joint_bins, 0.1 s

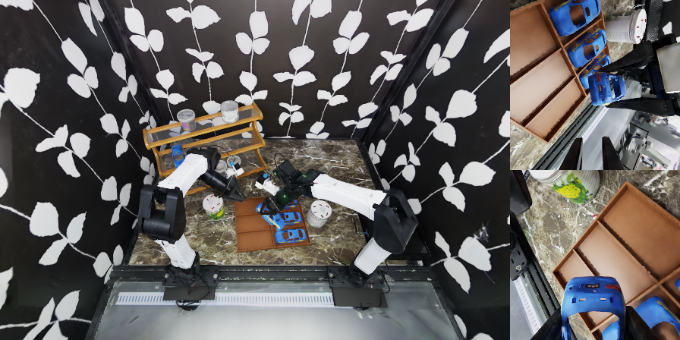R joints 47 97 71 -40 -28 4, 219 27 136, -7 59 -80, 71 -54 -45, 50. L joints -12 96 75 -77 51 11, 241 123 180, -24 -75 -61, -18 -58 79, 16. Camera -158 75 873, 61 0 -79, 1 -100 1

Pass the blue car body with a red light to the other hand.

124 131 134 117 130 157 25 117 121 128 138 115 126 46
